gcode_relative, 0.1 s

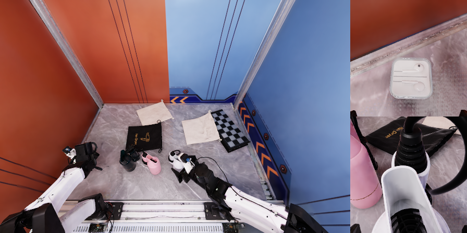R 200 -84 104, 64 66 -40, 72 -70 0, 93. L 225 463 81, 34 68 -65, 89 -45 -1, 87. Camera -55 -63 793, 65 0 -76, 0 -100 -1

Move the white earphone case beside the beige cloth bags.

T1 G91 G1 X-4.6 Y-4.2 Z7.5 A0.0 B0.0 C0.0 S93.3
T2 G91 G1 X4.6 Y8.0 Z-9.1 A-0.2 B-0.1 C-0.1 S88.2
